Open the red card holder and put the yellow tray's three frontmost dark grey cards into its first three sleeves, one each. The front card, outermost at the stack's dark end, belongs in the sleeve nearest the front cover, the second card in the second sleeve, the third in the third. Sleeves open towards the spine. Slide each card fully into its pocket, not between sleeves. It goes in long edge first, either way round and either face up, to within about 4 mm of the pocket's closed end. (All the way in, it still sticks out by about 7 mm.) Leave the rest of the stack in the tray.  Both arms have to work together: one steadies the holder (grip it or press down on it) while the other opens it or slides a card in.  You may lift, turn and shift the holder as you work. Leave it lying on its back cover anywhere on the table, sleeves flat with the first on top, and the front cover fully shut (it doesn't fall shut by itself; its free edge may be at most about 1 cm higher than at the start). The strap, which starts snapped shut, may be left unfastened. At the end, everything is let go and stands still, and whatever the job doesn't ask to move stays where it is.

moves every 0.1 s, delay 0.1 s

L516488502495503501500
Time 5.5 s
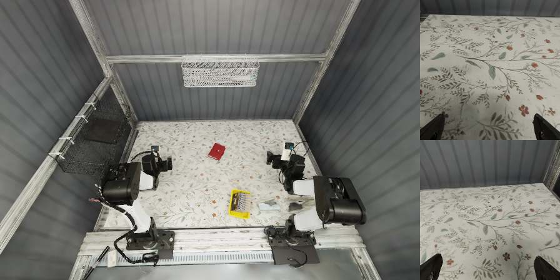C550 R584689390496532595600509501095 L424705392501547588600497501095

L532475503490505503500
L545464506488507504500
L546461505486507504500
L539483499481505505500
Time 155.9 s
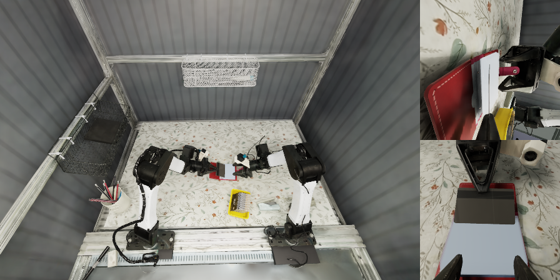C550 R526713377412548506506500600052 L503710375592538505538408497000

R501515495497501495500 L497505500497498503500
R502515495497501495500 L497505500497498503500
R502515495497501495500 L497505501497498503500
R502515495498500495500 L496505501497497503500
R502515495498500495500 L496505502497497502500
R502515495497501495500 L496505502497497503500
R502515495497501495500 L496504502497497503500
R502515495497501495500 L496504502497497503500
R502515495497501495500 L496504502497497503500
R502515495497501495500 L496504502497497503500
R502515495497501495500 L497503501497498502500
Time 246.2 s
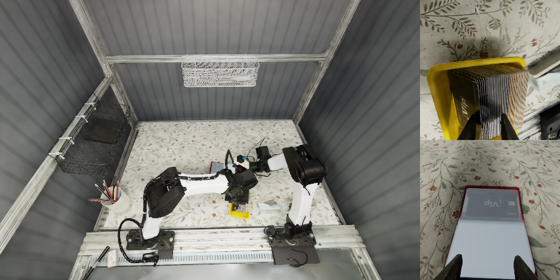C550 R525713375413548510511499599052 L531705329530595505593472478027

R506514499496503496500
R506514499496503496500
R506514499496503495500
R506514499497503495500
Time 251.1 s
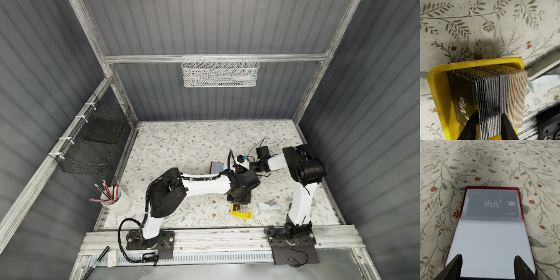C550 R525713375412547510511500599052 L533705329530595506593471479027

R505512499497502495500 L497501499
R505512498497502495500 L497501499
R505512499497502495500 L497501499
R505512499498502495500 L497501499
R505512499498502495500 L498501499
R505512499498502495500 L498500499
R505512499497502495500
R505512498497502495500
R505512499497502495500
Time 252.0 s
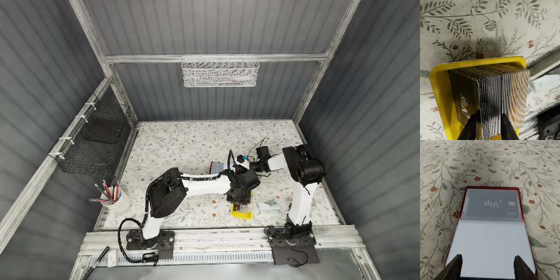C550 R525713375412547510511500599052 L533705328530595505594472479027

R505512499498502495500
R505512499498502495500 L499500499
R505512499498502495500 L499500498499500498500
R505512499497502495500 L499500497
R505512498497502495500 L499501496499500497500
R505512499498502495500 L500498495499500496500
R505512499498502495500 L501496494499500495500
R505512499498502495500 L503493494500500495500
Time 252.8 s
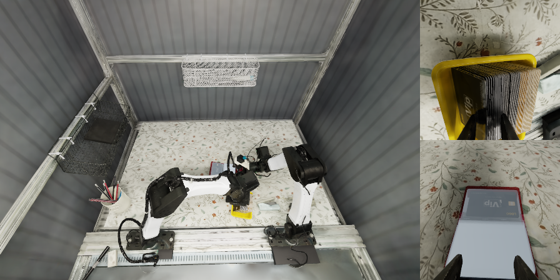C550 R525713375412547510511500599052 L532707328529595505594472480027

R505512499497502495500 L502493493500501495500
R505512498497502495500 L502493492499501495500
R505512499497502495500 L502493491499501495500
R505512499498502495500 L502494491499501495500
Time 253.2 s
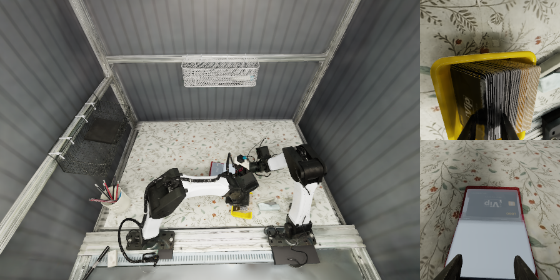C550 R525713375412547510511500599052 L532707327531595506594471480027

R505512499498502495500 L502494490499501495500
R505512499498502495500 L502494491499501496500
R505512499497502495500 L502493493499501496500
R505512498497502495500 L503493494499501496500
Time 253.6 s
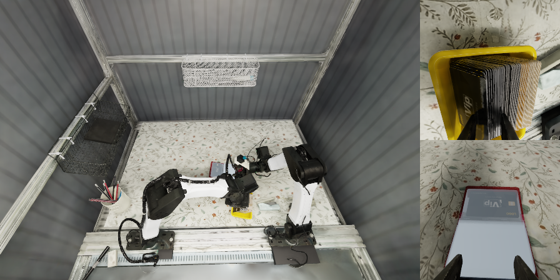C550 R525713375412547509511500599052 L531707326531595506593470480027

R505512499497502495500 L502494495499501496500
R505512499498502495500 L502493495499501497500
R505512499498502495500 L502493495499501497500
R505512499498502495500 L502493495499501497500
R505512499498502495500 L502493495499502497500
R505512498497502495500 L502493495499502497500
R505512498497502495500 L502494496499501497500
R505512499497502495500 L502494497499501497500
R505512499498502495500 L502494497499501497500
R505512499498502495500 L502494497499501497500
R505512499498502495500 L501494497499501497500
R505512499497502495500 L501494497499501497500
R505512498497502495500 L502494498499501497500
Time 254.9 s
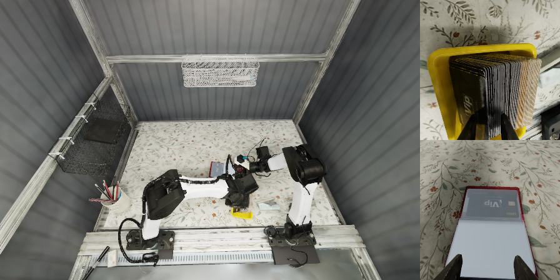C550 R525713375412547509511500599052 L531707325532595505593470480027

R505512499498502495500 L502494499500501497500
R505512499498502495500 L502494499
R505512499498502495500 L502494500
R505512499497502495500 L502494500
R505512499497502495500 L502494500
R505512499497502495500 L502494500
R505512499498502495500 L502494500
R505512499498502495500 L502494500
R505512499498502495500 L502496500
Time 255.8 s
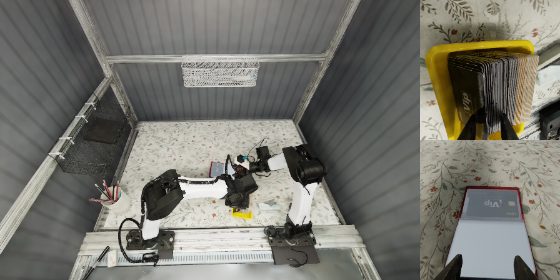C550 R525713375412547509511500599052 L532706324533594505593468480027

R505512499498502495500
R505512498497502495500
R505512498497502495500
R505512498497502495500 L499500501500500501500
R505512499498502495500 L497500501500500502500
R505512499498502495500 L495499500501500503500
R505512499498502495500 L494499500501500504500
R505512499498502495500 L491497496502500509505
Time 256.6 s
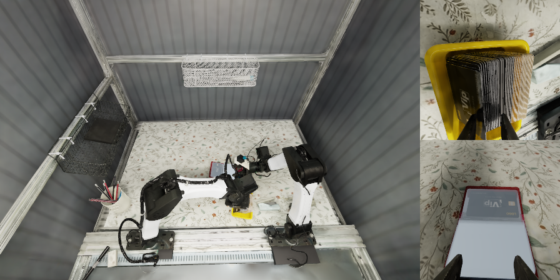C550 R525713375412547509511500599052 L531706324533594505593468480027

R505512498497502495500 L489495493503500514505
R505512498497502495500 L488493491505500518508
R505512498497502495500 L485497492506499521506
R505512499498502495500 L481507496504497520500
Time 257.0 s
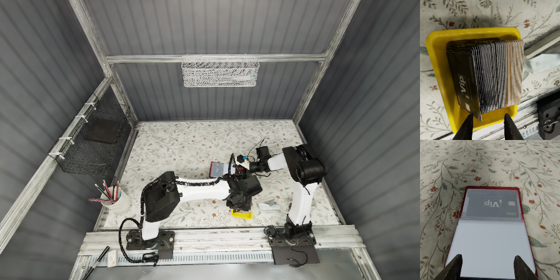C550 R525713375412547509511500599052 L532699320525597507594478475036

R505512499498502495500 L478515497503497520500
R505512499498502495500 L478516498503496517500
R505512499498502495500 L483513497503497515500
R505512498497502495500 L486511496503498514500
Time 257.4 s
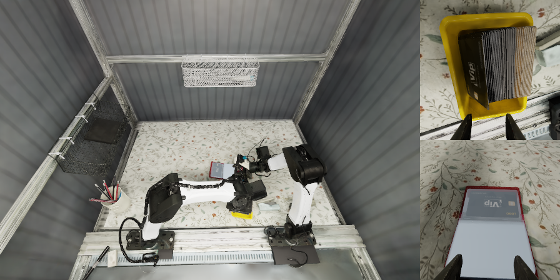C550 R525713375412547509511500599052 L528701318515599509596488476036

R505512498497502495500 L488511497503498513500
R505512498497502495500 L487512497503497513500
R505512499498502495500 L488512499503497512500
R505512499498502495500 L490511502503497510500
